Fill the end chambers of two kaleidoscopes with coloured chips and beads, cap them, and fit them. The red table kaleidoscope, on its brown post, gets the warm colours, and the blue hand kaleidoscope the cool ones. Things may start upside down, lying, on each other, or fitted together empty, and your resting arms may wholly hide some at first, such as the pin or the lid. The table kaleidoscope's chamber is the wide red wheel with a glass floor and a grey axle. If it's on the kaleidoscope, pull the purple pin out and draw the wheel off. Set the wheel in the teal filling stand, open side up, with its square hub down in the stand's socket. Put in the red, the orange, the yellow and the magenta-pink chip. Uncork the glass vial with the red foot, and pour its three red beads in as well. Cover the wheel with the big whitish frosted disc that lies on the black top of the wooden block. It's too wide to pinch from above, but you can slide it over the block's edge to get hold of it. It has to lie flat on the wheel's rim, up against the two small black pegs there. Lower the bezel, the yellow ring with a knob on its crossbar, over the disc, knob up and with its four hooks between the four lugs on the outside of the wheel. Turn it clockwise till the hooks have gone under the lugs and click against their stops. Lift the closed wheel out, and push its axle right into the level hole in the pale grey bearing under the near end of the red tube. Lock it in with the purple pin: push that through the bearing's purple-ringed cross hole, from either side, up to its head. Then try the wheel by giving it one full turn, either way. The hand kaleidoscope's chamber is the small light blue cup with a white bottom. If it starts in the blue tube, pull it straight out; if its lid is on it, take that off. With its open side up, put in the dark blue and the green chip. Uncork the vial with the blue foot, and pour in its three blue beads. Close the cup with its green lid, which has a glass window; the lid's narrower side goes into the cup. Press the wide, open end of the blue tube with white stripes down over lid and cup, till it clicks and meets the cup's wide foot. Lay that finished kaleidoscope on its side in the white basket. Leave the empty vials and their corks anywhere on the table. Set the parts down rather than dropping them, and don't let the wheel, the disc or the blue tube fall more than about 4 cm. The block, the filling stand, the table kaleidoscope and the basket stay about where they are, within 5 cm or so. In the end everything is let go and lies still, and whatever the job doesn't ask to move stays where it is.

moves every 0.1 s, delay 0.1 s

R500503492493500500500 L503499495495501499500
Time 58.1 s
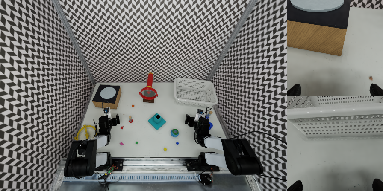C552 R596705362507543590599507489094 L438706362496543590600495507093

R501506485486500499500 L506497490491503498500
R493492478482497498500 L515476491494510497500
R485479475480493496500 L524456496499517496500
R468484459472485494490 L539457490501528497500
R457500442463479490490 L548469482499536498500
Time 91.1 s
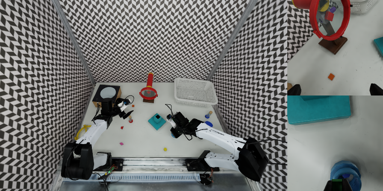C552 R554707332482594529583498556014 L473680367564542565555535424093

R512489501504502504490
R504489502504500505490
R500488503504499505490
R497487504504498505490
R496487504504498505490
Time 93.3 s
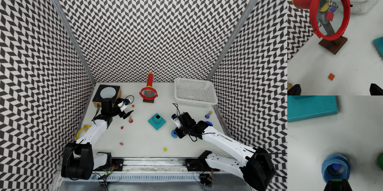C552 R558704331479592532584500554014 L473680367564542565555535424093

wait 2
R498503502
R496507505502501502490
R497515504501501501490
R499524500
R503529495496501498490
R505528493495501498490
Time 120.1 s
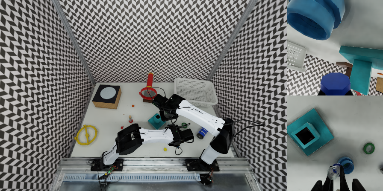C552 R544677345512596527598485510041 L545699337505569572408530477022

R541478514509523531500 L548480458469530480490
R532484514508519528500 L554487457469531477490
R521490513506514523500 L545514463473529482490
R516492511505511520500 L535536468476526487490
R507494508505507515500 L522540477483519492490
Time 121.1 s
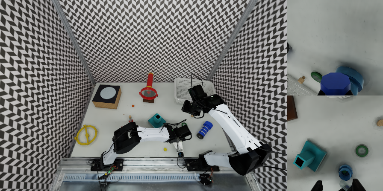C552 R569668351488592538593524472041 L560709321542587526411545496022

R496499501502500504500 L506509495498504499490
R496499501502500504500 L505510496498504499490
R496499501502500504500 L504510495498504499490
R498498501502500503500 L504510495498504499490
R499499501 L503509496498503500490
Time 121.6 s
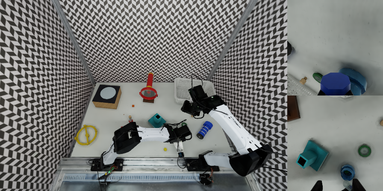C552 R568668351484591539592528473041 L561710321544586525411546497022

L502506498
L502502499
L501498500
L501498501
L500498501
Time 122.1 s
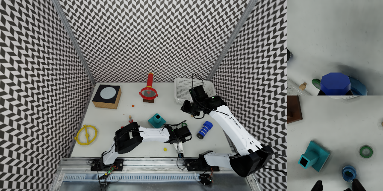C552 R568668351484590540592529473041 L562712320544587522411545499022

L500498501
L500498501
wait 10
L501498501
L502498497493501498490
L503498492487502497490
L503497492480501495490
L503496491476501493490
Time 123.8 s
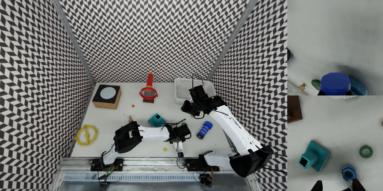C552 R568668351484590540592529473041 L562711320546588516412547495022

L502497490475501493490
L502497489476501494490
L503497488478502494490
L504497487480502495490
L502500488482502496490
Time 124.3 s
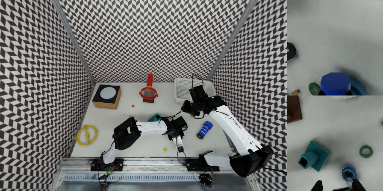C552 R568668351484590540592529473041 L562709321553585496416551482022

L501501488484502497490
L501502489485502497490
L501501489485502497490
L502501490485502497490
L502500490485502497490
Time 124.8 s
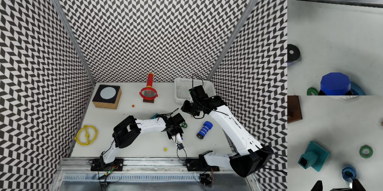C552 R568668351484590540592529473041 L562709320556581484418551475022

L502499491484502497490
L501499491484502497490
L500500492485502498490
L500501492487502498490
L500502491489502499490
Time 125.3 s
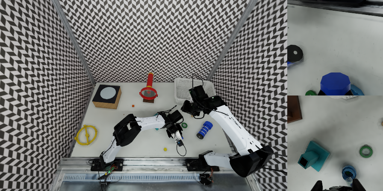C552 R568668351484590540592528473041 L562708320559577475420551468022

L500502491491502499490
L500502492493502499490
L500502492494501500490
L500503493494501500490
L500503494495501500490
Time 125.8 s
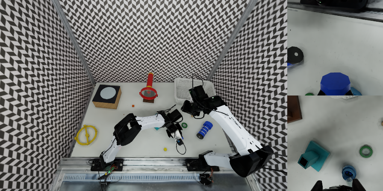C552 R568668351484590540592528473041 L562707320560575470420550466022

L500503496497501500490
L500501498
hold
hold
hold
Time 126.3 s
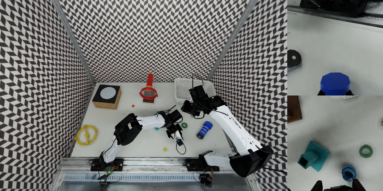C552 R568668351484590540592528473041 L563708318559573467420549465022

hold
L498499503510499504490
L496498506519498508490
L490490504524497510490
L485479498526497509490
L459478502515490509490
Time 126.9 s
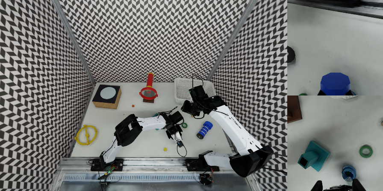C552 R568668351484590540592528473041 L561709318552582479416545470022

L433484510504483511490
L414496514495476513490
L410504518491473514490
L411506511489473514490
L413505506487474514490
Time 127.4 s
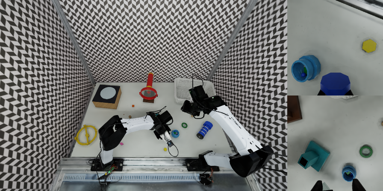C552 R568668351484590540592528473041 L535707320545588486420533450022

L414504504487475513490
L413504502486475513490
L416505503487476511490
L420505505489477510490
L439515502491483507490
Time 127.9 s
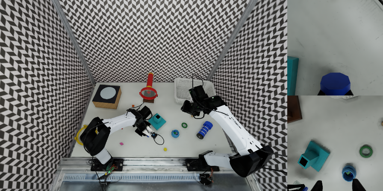C552 R568668351484590540592528473041 L499709327536592486443510418022

L456524497493490506490
L474528489494497504490
L487526487496501503490
L494518490498503502490
L496511494
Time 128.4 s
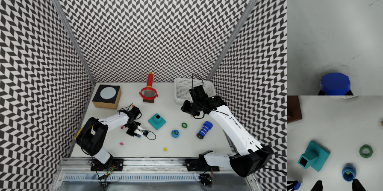C552 R568668351484590540592528473041 L488716326533593483453501412022

L496506495
L496505494
L495505493
L495505492
L495504493
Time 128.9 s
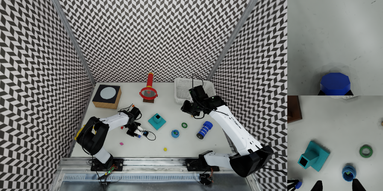C552 R568668351484590540592528473041 L488718326533593483452501412022

L497502496
L498500498
L498500499
hold
hold
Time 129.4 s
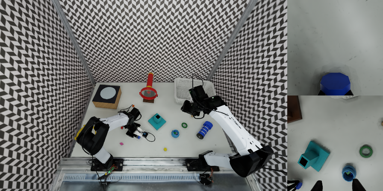C552 R568668351484590540592528473041 L487719325532593482451501413022

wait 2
R503509501499501498505 L499499500500499500529
R507518502498501496505 L499499500500499500529
R513536500495502494511 L499499500500499500525
R518548500494502491509
R520556500492502489514
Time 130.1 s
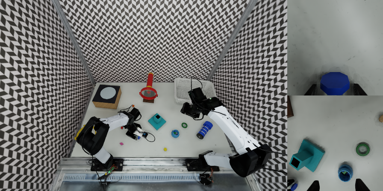C552 R571678349488594533592523469053 L487719325532593482450500413050

R520558500492501489509
R519553502493500489512 L494492497498500502500
R518548501494500490507 L488485493496500503500
R515537502496499491508 L484471502499499503500
R513530502497499493500 L485459515504499501500
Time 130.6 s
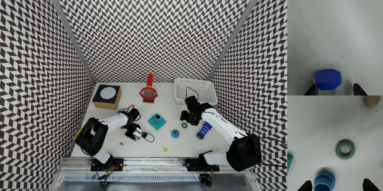C552 R577698345499598520593508464069 L485717323530593480451497413050

R509520503498499494500 L481451531512494500500
R507514503498499495500 L475449538517490500500
R505508504499499496500 L469449541519487500500
R504505502500499497500 L469448544521485500500
R504504501500499497500 L472452543520486500500
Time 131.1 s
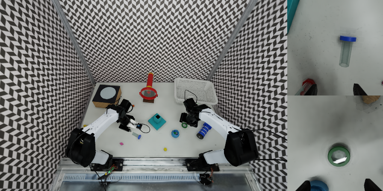C552 R579704345503599517593504464072 L474696337534594505466516407050

R504503500500499497500 L475456540519487501500
R504502501500499497500 L480464533515490501500
R504502501500499497500 L483469529513492501500
R503502500 L489477523510494500500
R502502500 L493482518508495500500
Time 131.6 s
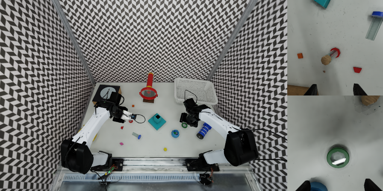C552 R580705345504598517593503464072 L466684346531592524478531408050

R501502500 L497486514506498500500
L499488512505498499500
L500489511505499499500
L500491510505499499500
L501491510505499499500
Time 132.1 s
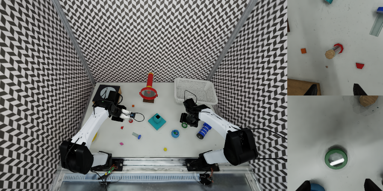C552 R581705345505598517593501464072 L465683347530592526480533408050

L501491510505499499500
L501491510505499499500
L501493509504499499500
L500496506
L500498503
hold
